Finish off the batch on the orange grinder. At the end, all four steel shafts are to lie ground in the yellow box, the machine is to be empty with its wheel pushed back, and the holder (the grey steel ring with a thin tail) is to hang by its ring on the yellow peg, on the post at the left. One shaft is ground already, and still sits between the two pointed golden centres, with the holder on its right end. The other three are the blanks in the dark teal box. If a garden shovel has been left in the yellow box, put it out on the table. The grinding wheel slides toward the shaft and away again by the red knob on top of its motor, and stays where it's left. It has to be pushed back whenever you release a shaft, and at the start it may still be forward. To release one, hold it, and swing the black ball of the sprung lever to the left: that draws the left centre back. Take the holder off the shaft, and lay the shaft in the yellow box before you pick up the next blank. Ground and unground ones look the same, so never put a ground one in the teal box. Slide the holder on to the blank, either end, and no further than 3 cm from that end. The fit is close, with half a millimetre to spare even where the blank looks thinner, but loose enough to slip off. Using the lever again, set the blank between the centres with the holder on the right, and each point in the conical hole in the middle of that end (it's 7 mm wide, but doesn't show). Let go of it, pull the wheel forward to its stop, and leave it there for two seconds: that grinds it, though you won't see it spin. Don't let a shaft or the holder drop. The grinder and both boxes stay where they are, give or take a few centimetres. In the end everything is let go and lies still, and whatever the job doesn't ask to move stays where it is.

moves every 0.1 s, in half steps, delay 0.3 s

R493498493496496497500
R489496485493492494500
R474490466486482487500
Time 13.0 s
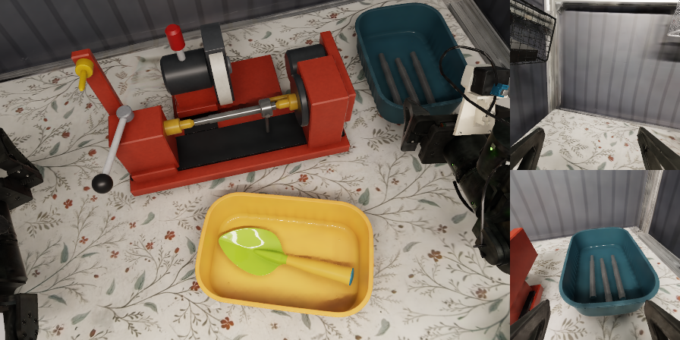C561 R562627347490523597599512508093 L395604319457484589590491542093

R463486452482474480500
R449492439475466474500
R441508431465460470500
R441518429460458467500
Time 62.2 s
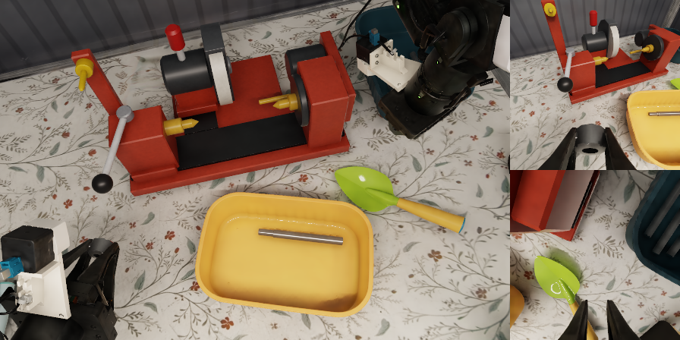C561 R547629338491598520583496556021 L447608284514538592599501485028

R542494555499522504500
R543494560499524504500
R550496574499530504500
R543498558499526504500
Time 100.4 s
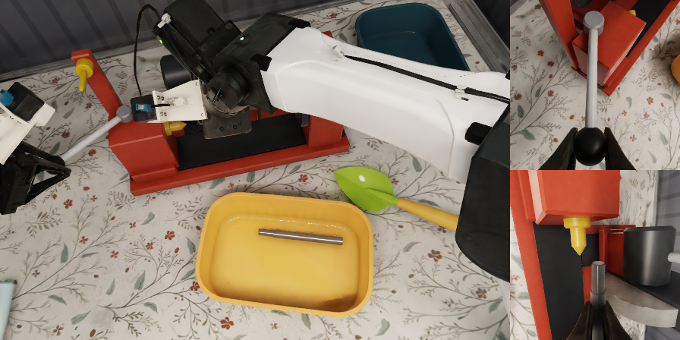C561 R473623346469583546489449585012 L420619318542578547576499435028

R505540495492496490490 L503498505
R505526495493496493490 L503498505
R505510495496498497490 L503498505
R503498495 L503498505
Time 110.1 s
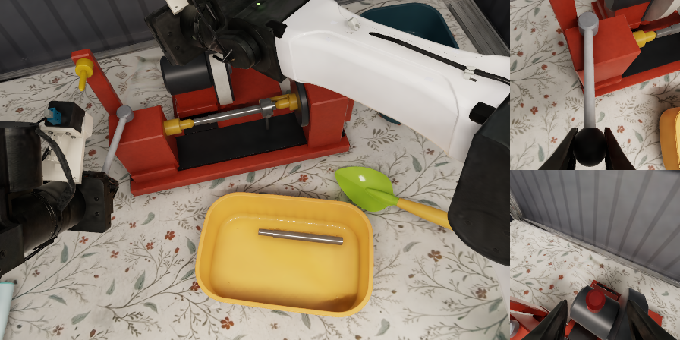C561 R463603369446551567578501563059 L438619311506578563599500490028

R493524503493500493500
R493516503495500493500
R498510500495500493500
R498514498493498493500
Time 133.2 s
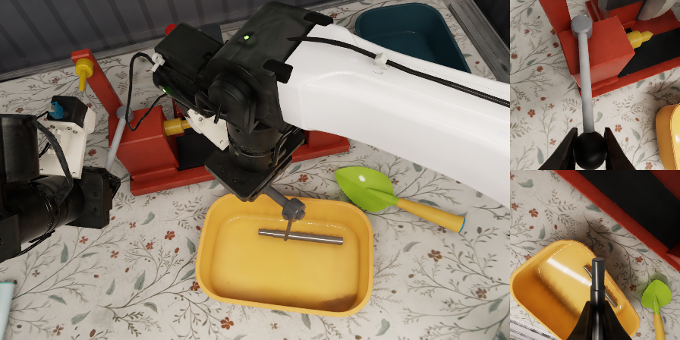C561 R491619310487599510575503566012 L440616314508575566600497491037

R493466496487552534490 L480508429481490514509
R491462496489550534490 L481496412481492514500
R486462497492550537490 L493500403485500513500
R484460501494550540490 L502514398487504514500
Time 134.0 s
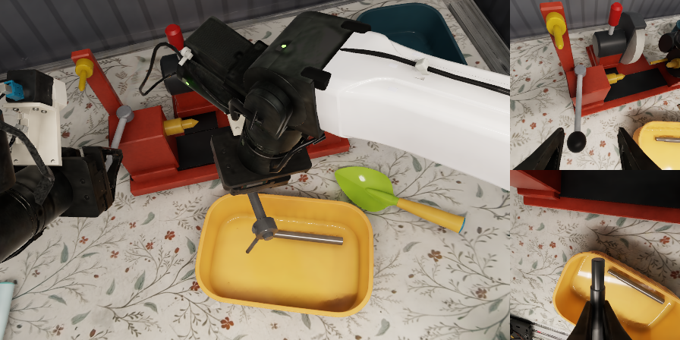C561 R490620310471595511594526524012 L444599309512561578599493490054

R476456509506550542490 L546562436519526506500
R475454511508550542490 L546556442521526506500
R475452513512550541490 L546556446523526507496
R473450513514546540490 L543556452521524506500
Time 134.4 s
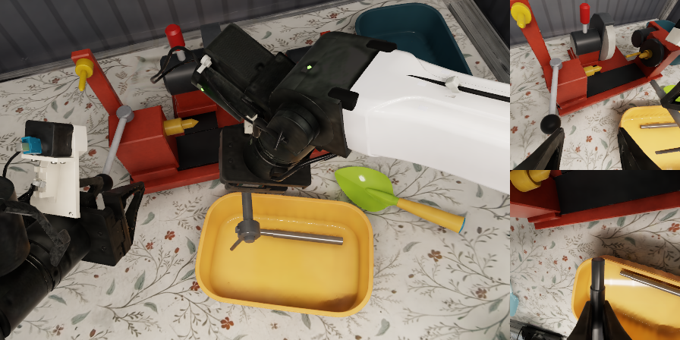C561 R489620310462591518592540495012 L454603300527547584596491474054

R475450513515536536490 L529558459513518509500
R478450516516532534490 L522556464508512510500
R480450516516530530490 L517558467506510511500
R483450513515526528490 L513566466502508513500
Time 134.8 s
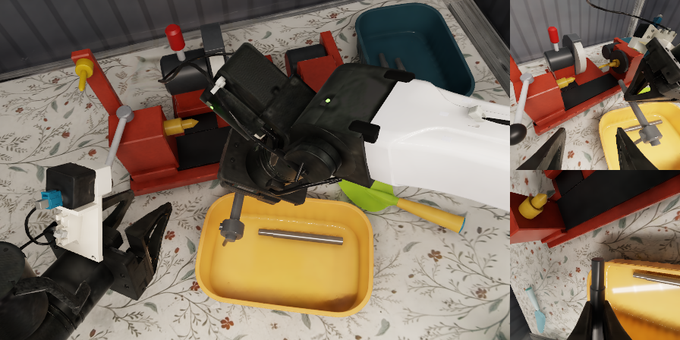C561 R487620310458586528585548479012 L462603295540532586591493460051

R484450509515522526490 L506574469497506514500
R486450509516520524490 L504574470495504515500
R488452508514514521490 L497576473491502516500
R488452510516518524490 L499578473491502516500
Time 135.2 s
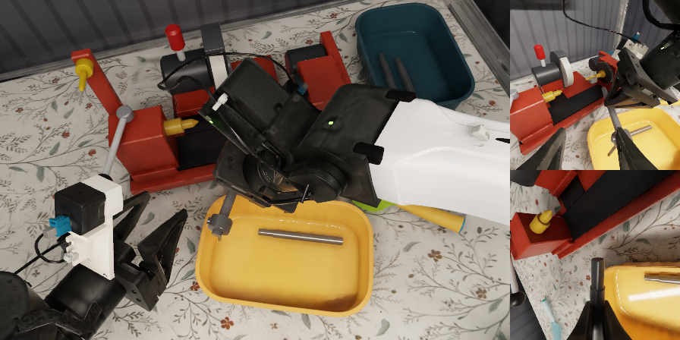C561 R486620311456583536578554470012 L466600293547520586588495453051

R488452510519526526490 L500582471488502518500
R488450510519526526490 L500588471488502518500
R486448509519526526490 L495590474484500519500
R487444514519524526490 L490590480482496519500
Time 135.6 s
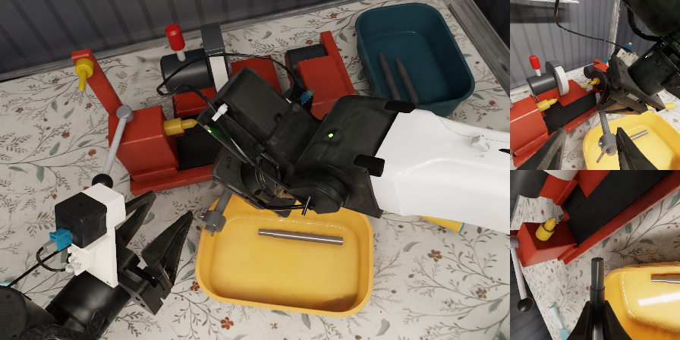C561 R485620311457580542573558464012 L469599292551513585586497449051

R491446514518518524490 L489590482480496520500
R492448511514512521490 L488594481478496520500
R492448509512506519490 L486598481475494521500
R493450507513504517490 L485588485478494520500
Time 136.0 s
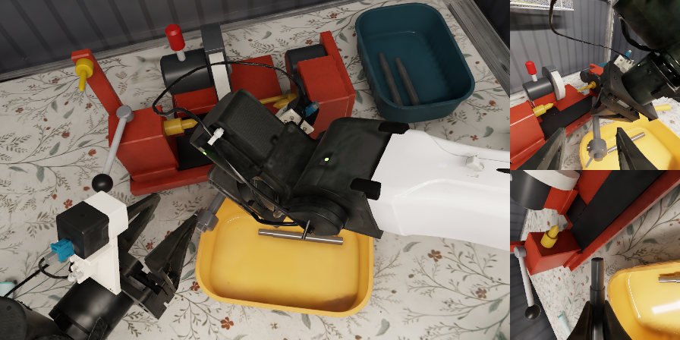C561 R484620312458576549567563460012 L470598291552510585585498448051

R493450507513502515490 L488566489482494517500
R494450507513502515490 L489542496487494512500
R493456505512502513490 L493526496491496506500
R493472503508502510490 L495516497493498503500
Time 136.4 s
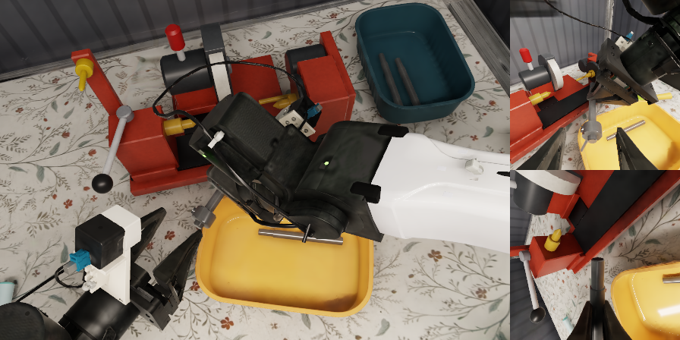C561 R484618313457574551564565460012 L469607289550520584586500449051

R496492501 L498508498
R500506500
R502508500
R500504500
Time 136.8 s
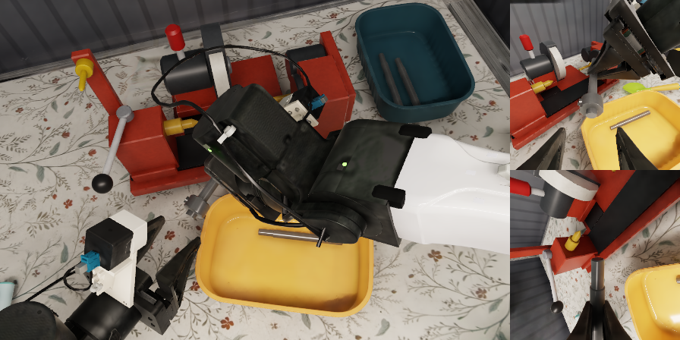C561 R483613313453569555560571462012 L468610289548524584587501450051

hold
hold
L506498509
L511498517
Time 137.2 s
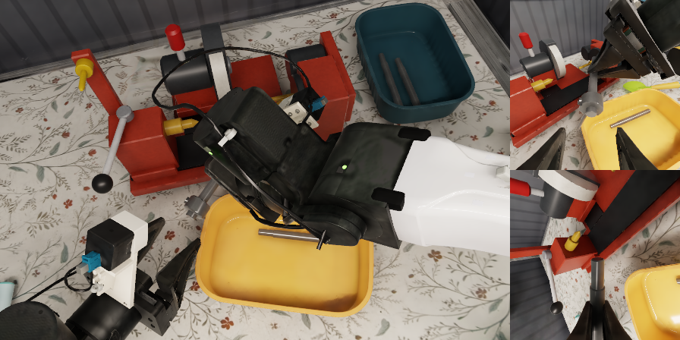C561 R483613313453569555560570462012 L468611289548525584587501450051

L517498528
L520488533
L519470535509500494500
L520458533512500492500
L518456530514500493500
L517460528512500492500
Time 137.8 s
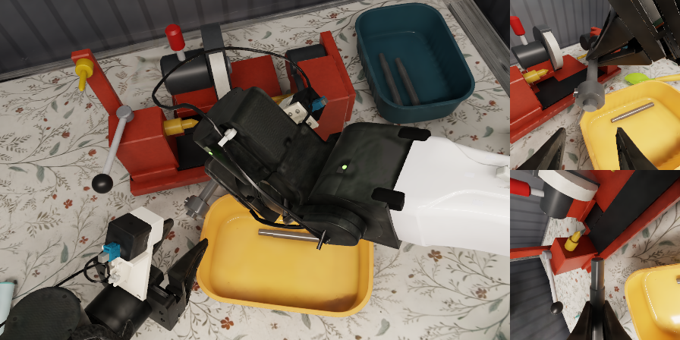C561 R483613313453569555560570462012 L470616292548530583587501450051

L517466528509500494500
L517468528509500494500
L515466526509500494500
L512468519509500494500
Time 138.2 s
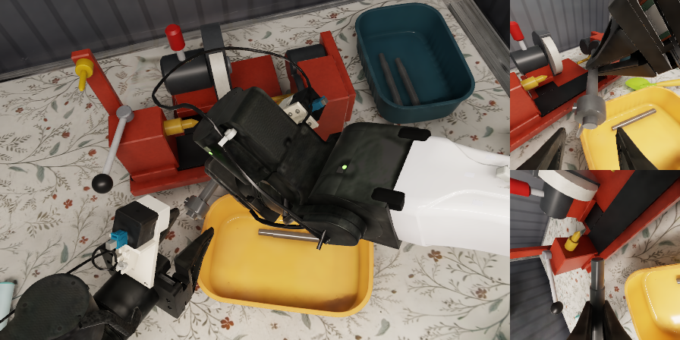C561 R483613313453569555560570462012 L471615294548528583587501450051

L509466514509500494500
L510468512509500494500
L510470512507500495500
L508472512507500495500
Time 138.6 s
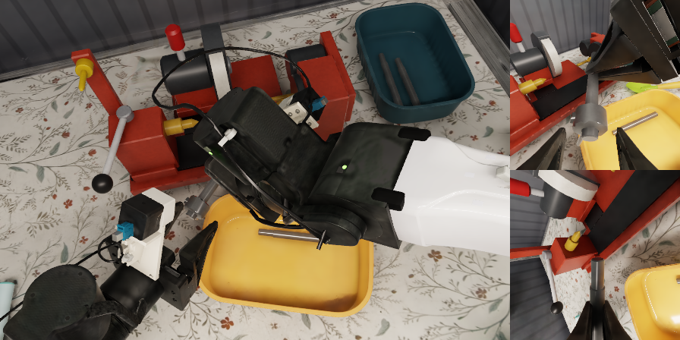C561 R483613313453569555560570462012 L472614296548527583587501450051

L506476511505500495500
L503488507
L502496502
hold
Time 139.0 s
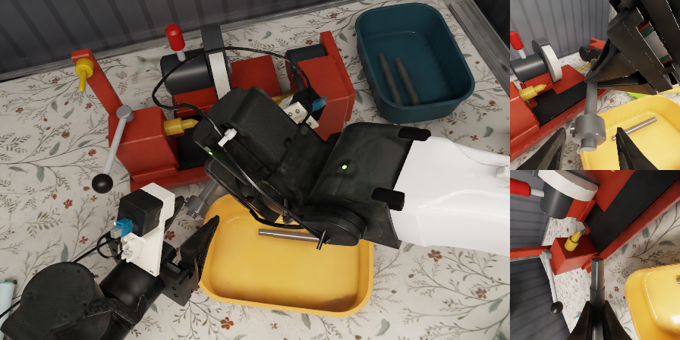C561 R483613313453569555560570462012 L473611297549524584587501450051

L500500500500500500464
L500500500500500500464
L500500500500500500481
L500500500500500500488
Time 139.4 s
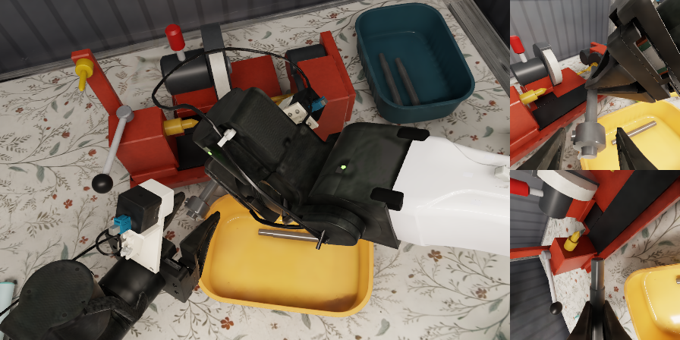C561 R483613313453570555560570462012 L473611297549523584587500450034

L500500500500500500488
L500500500500500500488
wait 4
L497500495
L495500493
L489500483
L485500474
L480504467
R502504500 L481508465
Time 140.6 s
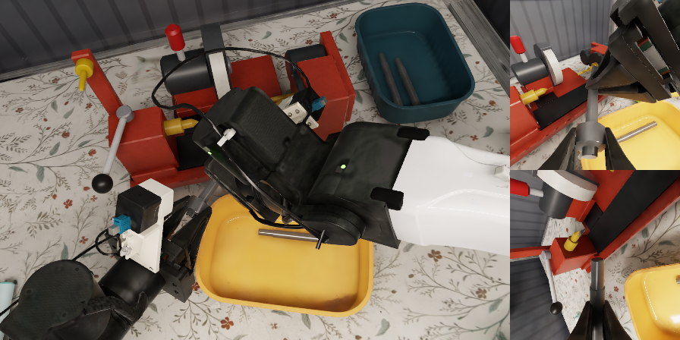C561 R483613313453570555560570462012 L473610297548523584587500450028

R504506501 L487508473
R504506501 L489508475
R504506501 L491508476
R504506501 L489510473
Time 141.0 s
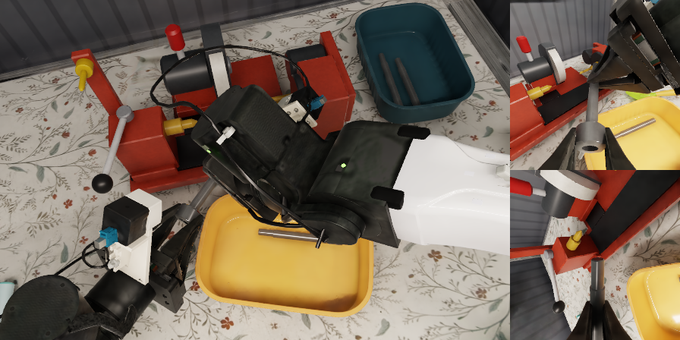C561 R483613313453569555559571462012 L470610293547523585587500451028

R504506501 L490508478
R504506501 L492510480
R504506499 L492514480
R504506501 L494520480
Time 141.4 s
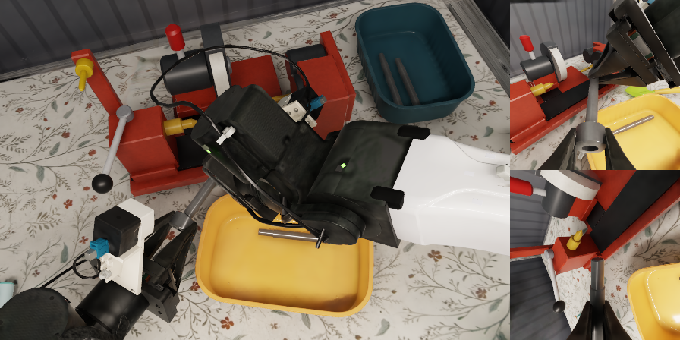C561 R483613313452569555559571462012 L469609291547522585587500452028

R504506501 L495518485
R504506501 L496518489
R504506499 L498518489
R502506498 L498516489
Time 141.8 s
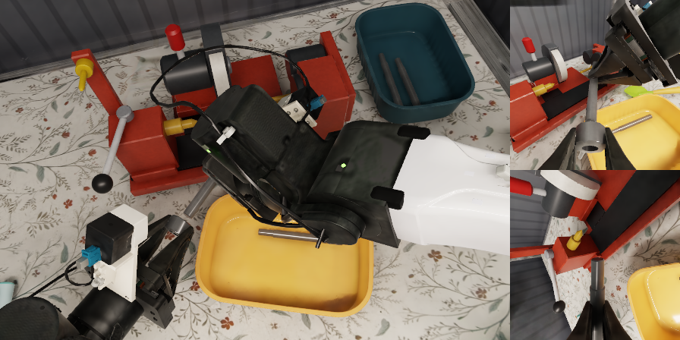C561 R483613313452569555559571462012 L468609290547522585587500451028

R502504498 L498516489
L498512491
L499504496
hold
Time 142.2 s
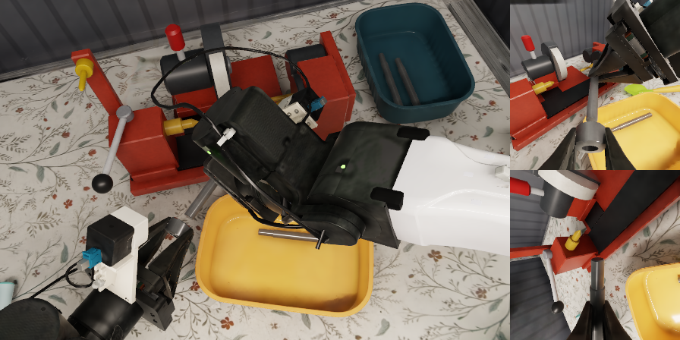C561 R483613313453569554560570462012 L468610289548523585587500451028

hold
hold
hold
L492500500500496502490
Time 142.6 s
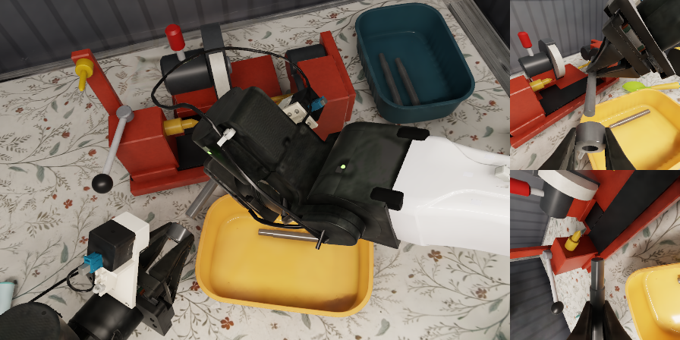C561 R483613313453569555560570462012 L468611289549523584587500450028

L484500499498492502490
R502502498498494498490 L460500498493482505490
R503506496497488495490 L439502498489472506490
R506512489494474491490 L421502496484460507490
R509518484491462486490 L413502495480456506490
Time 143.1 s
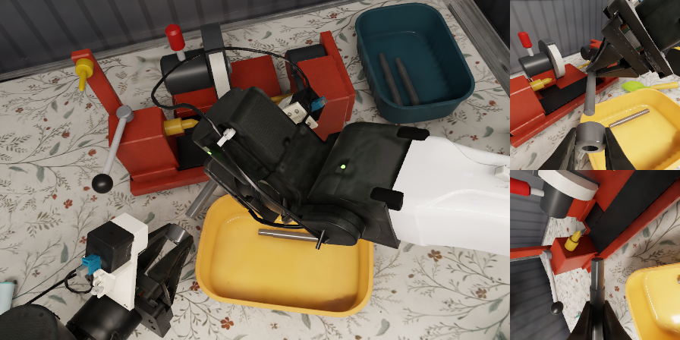C561 R483613313453569554561570463012 L466610288547524585588500452028

R513522478489452482490 L414496493480454508490
R512524472489446482490 L412490490480454508490
R509522465490440480490 L429492490482460507490
R508520463490438480490 L442498492485468505490
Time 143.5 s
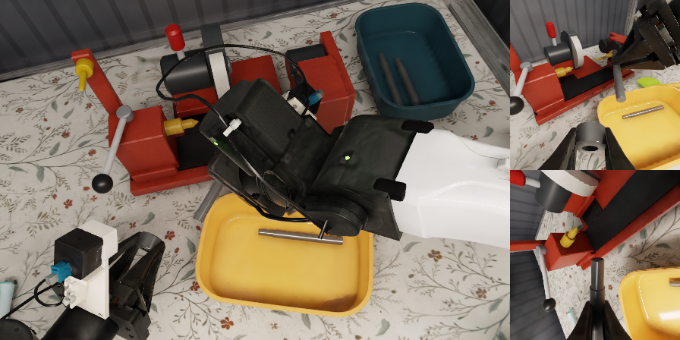C561 R485615313452573548569566469012 L457610286532530590594499466028

R507520465490438480490 L462500496489478504490
R505516466492438480490 L473496501495484503490
R504512468493438482490 L483488505500488502490
R506510469495438483490 L487480505502492500490
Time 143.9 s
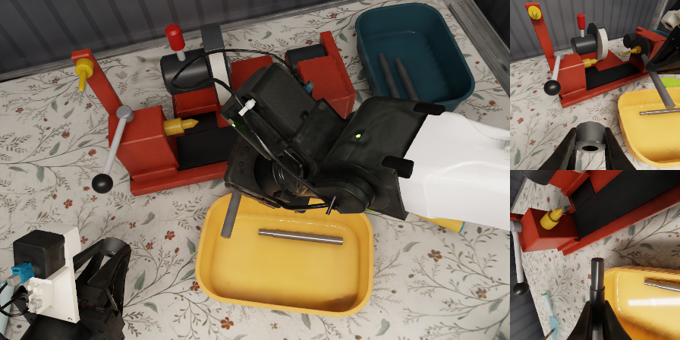C561 R488620310451581532582555486012 L449609284519537591598500480028

R506510469495438483490 L491478506504492499490
R508510469498440481490 L493478507504494499490
R508512469498440481490 L493478507504494499490
R513512468500440482490 L495486505
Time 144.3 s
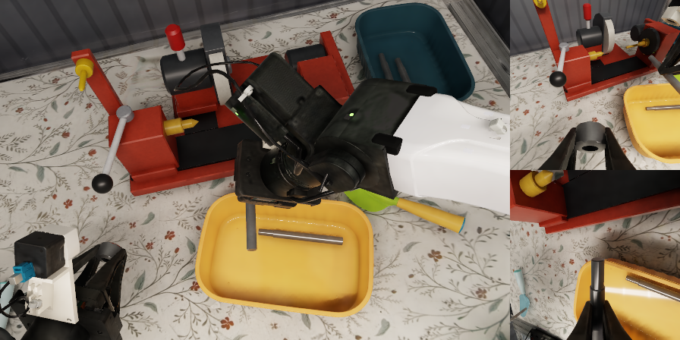C561 R490624308454587519589545509012 L448611284516539591598501482028

R514512470500440482490 L497494504
R514512470502440482490
R514512470501442484490 L500504500
R514512470503442484490
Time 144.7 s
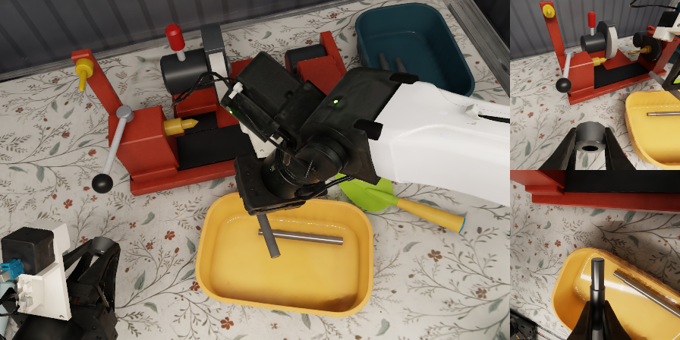C561 R492627306461591510587534535012 L447607284514537592599500484028

R514512470503442484490
R514512470505442485490
R513512474509442486490
R514514472511442486490
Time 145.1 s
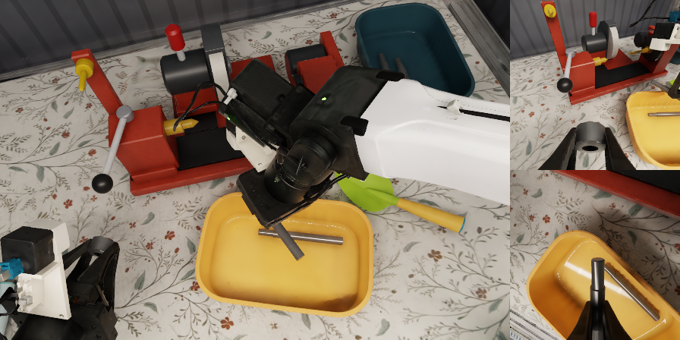C561 R495630304468595504576523561012 L447608284514537592599500485028

R515518468511440484490
R519524467511442484490
R523528466511442484490
R525526466511442484490
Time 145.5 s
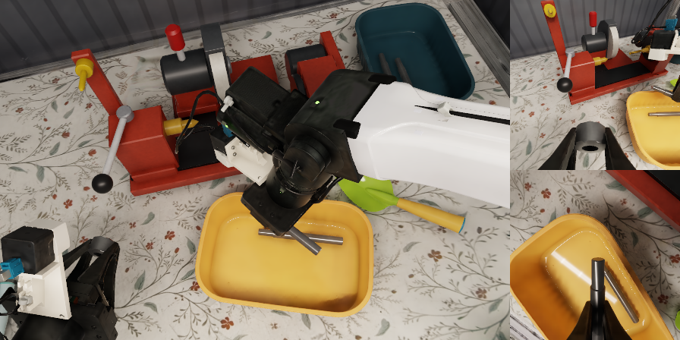C561 R496631303472596504560514579012 L447608284514537592599501485028

R519522469515444489490
R514516472516446493490
R511524478513456498490
R506530483510464502490
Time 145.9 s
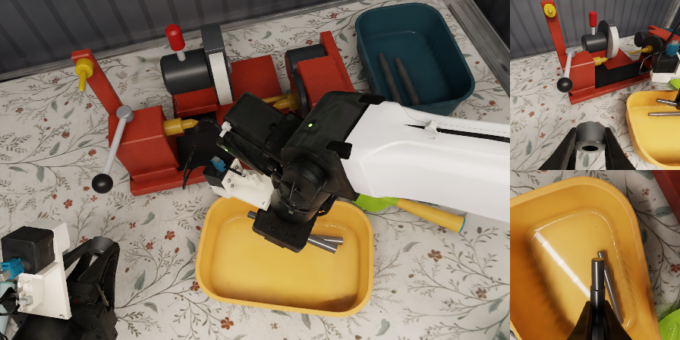C561 R499637300481598505537503593012 L447608284514537592599501485028

R500534488505476505490
R494532491503486505490
R489526492499492506490
R489524492497496505490
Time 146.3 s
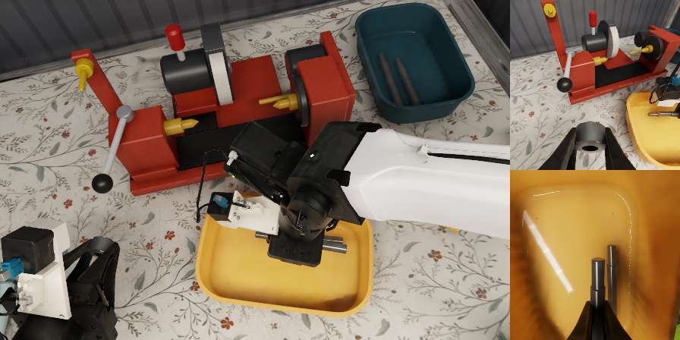C561 R502644298483598507520496598012 L447608284514537592599501485028

R493520486495496503490
R499522484494498499490
R499522484492498498490
R499524484492498498490
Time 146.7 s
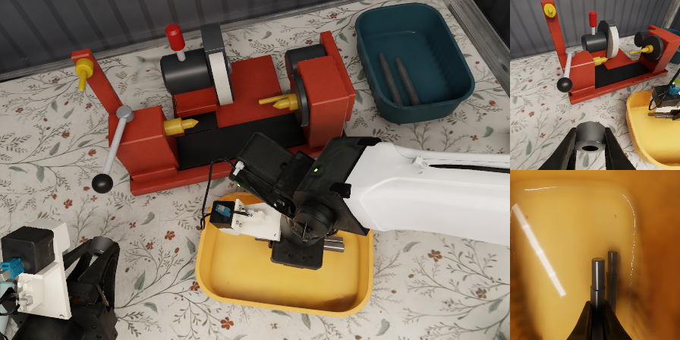C561 R500647299480597510517494598012 L447608284514537592599501485028

R502526482490498498490
R504524480490498498490
R502520482492498498490
R502518482492498498490
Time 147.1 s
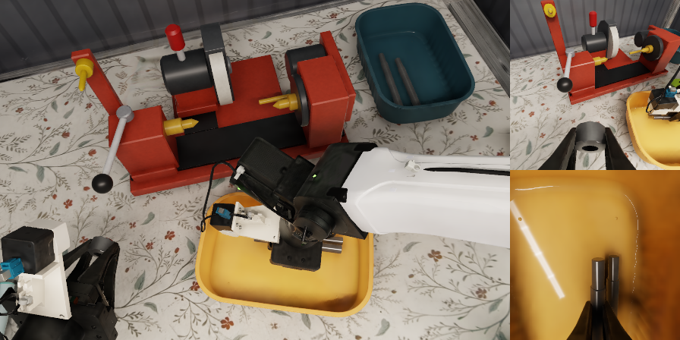C561 R500650299479597510517493598012 L447608284514537592599501485028

R502514482492498498490
R504512482490498498490
R504510480491498496490
R504510480491498496490
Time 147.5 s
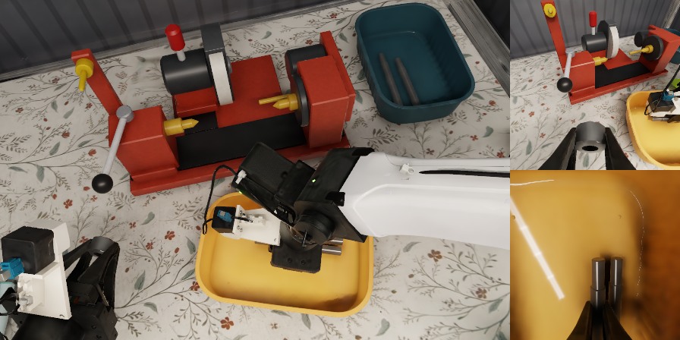C561 R500652299479597511517493598012 L447608284514537592599501485028

R504508480491498496490
R504508480491498496490
R504506482492498498490
R503504484492498498490
R500502488494500499490
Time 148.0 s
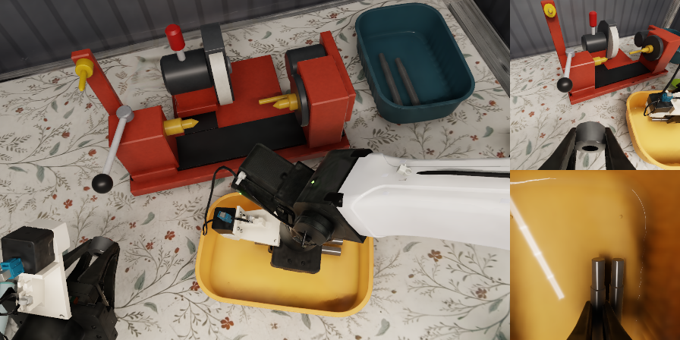C561 R500652299480597510517494598012 L447608284514537592599501485028

R502500492
R499500496
hold
R498498502
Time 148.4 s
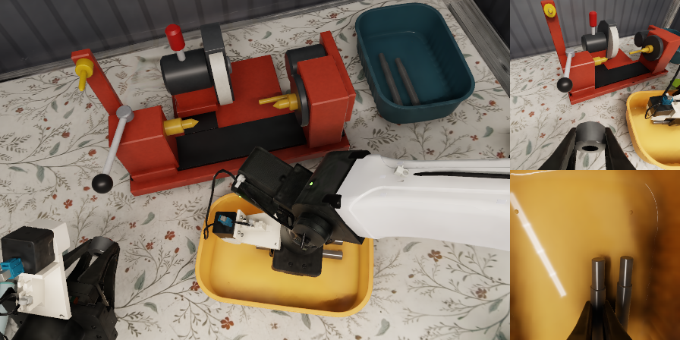C561 R501653297481598507516496599012 L447608284514537592599501485028

R498498502
R497498504
R497498504
R497498504
R498498502
R497498504
R497498504
R498498502500500502506
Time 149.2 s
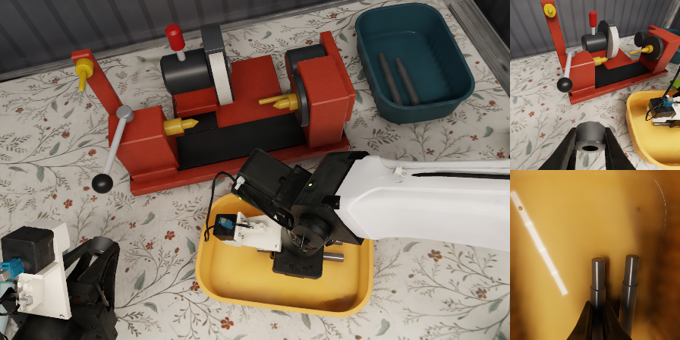C561 R501653297481598506516497599012 L447608284514537592599501485028

R498498502
R498498502
R498498502
R497498504
